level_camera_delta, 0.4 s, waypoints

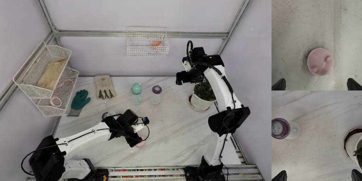R 298 597 580, -9 91 40, 98 1 19, 90. L 21 760 326, 45 87 21, 43 -1 -90, 84. Camera 870, 2 76 65, 100 -2 0

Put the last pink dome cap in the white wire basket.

R500500500500500500501 L492516485496498510501
